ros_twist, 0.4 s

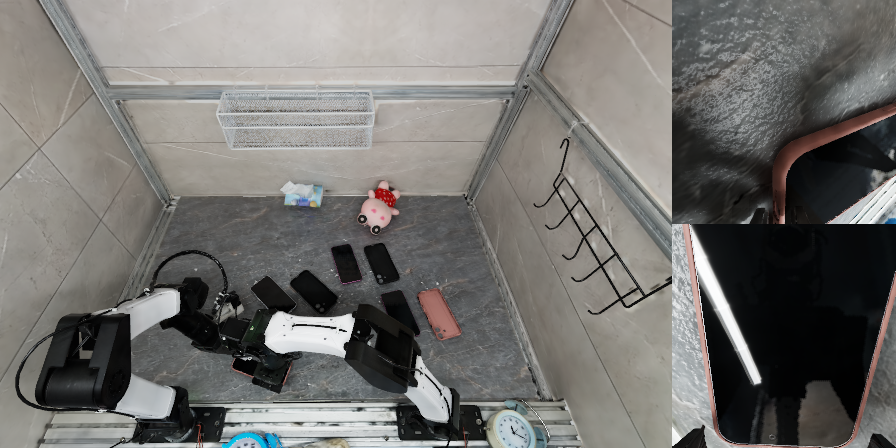R 116 79 34, -1 -1 -100, 95 -31 0, 75. L 166 213 24, -19 -53 -83, -25 -79 56, 13. Camera -117 -57 888, 64 -1 -77, -1 -100 0

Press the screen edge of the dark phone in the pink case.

right_twist: {linear: {x: -0.001, y: -0.001, z: -0.001}, angular: {x: 0.00, y: 0.00, z: 0.00}}
right_gripper: {position: 0.074}
left_twist: {linear: {x: 0.001, y: 0.000, z: 0.000}, angular: {x: 0.00, y: 0.00, z: 0.00}}
left_gripper: {position: 0.013}
